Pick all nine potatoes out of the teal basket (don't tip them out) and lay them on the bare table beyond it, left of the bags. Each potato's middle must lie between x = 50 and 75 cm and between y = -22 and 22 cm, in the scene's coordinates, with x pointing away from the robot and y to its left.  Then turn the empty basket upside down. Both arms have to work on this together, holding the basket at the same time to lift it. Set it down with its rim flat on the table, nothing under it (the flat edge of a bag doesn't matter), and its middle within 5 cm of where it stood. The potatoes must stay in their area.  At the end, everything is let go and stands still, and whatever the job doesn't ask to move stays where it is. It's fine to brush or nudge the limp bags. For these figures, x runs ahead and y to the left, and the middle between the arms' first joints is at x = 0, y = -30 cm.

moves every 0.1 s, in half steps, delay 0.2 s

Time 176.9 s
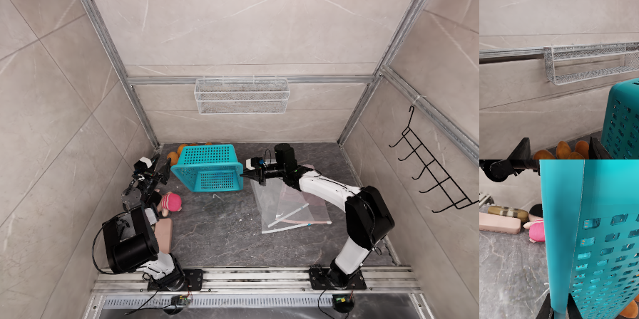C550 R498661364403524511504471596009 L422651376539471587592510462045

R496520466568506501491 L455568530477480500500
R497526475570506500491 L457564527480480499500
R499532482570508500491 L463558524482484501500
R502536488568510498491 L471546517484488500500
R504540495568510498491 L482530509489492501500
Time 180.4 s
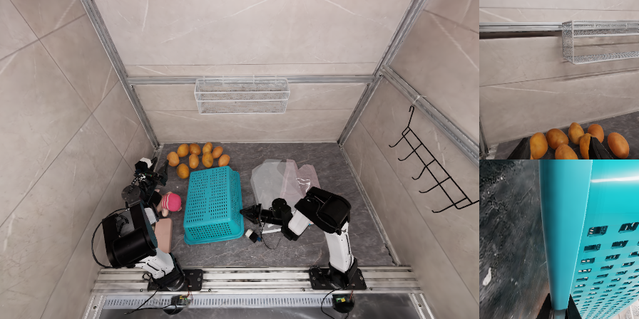C550 R498706345405518525482402503009 L416660380530481593595505470045

R497492497
R497492497
R497492497
R497492497
R496492499
R496492499
R496492499
R496492499
R497492500
R497492500
R499494502
R497494500
R499494502
R497494516502504501492
R499494530502510501492
R497504529503508497492
R498514524502508491492
R499530517501504486515
R500544510502502478515
R501542506501500480540
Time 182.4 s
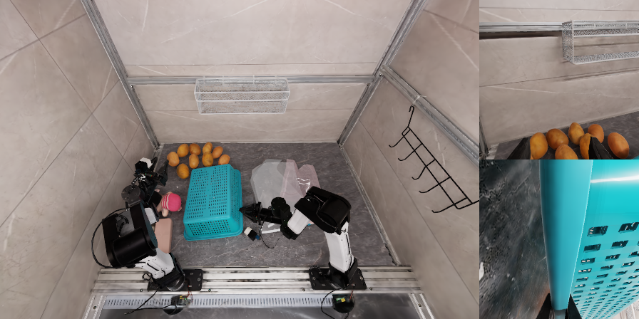C550 R497706347406518528482402504010 L416660380530481593595505470045

R503540503498500483528
R504532501497500487515
R503526500498500490500
R501524498498498490500
R501524498498498490500
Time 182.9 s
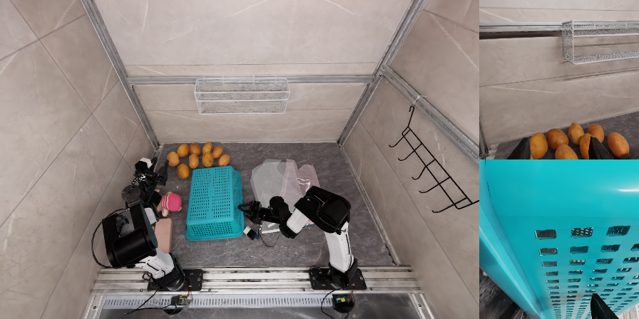C550 R497708349407522529477403503050 L416660380530481593595505470045

R529512490498498493500
R555496480
R571488473
R559434475503498513500
R538390479506494528500
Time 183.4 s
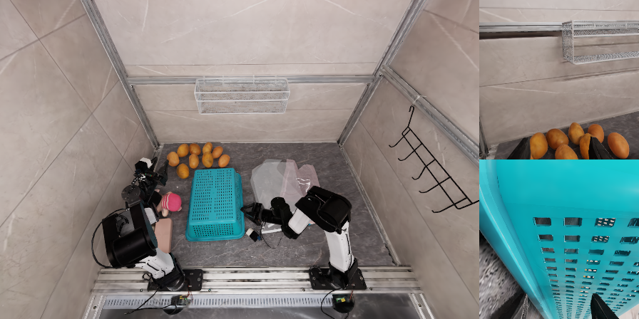C550 R502712348409528530472404506050 L416660380530481593595505470045

R521360481504494527500
R512348482502494520500
R507396482495494509500
R505462484490494500500
R504522488481496492500
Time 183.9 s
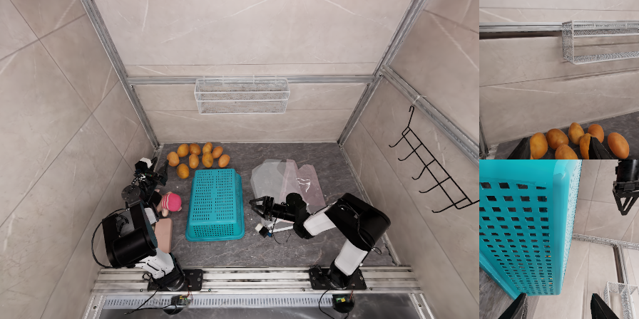C550 R509688346406513532486401497050 L416660380530481593595505470045

R506536489481498492500
R505522491487498494500
R503516493490498497500
R505512494491498498500
R504506495
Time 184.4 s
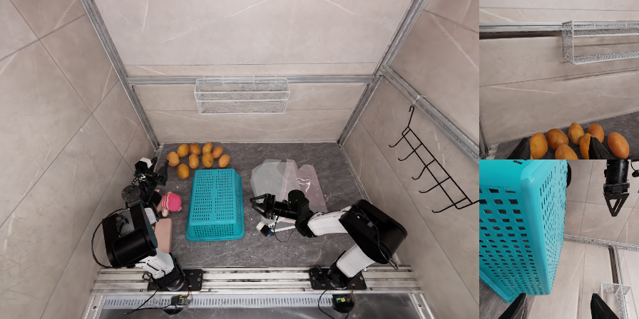C550 R509686345406515530484401500050 L416660380530481593595505470045

R503504497
R501502496
hold
hold
hold
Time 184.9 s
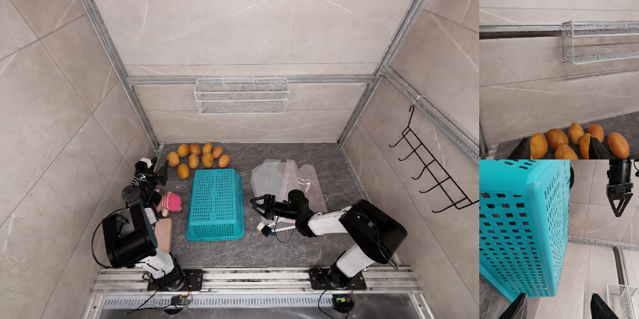C550 R509687345406516529484401503050 L416660380530481593595505470045

hold
hold
hold
hold
hold
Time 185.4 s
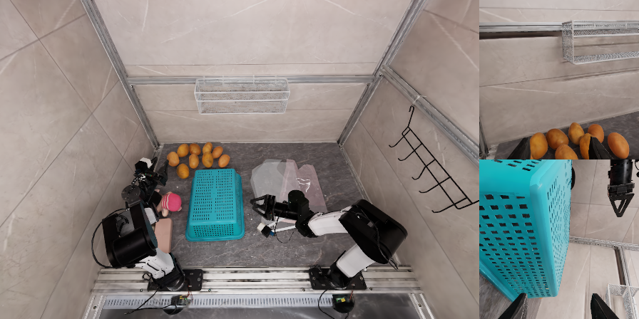C550 R509687345406517529484401504050 L416660380530481593595505470045

hold
hold
hold
hold
hold
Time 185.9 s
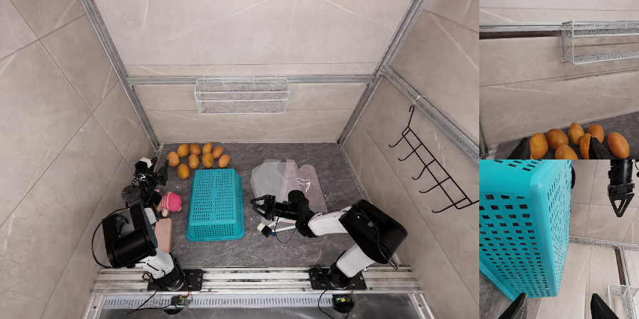C550 R509687345406517529484401504050 L416660380530481593595505470045

done
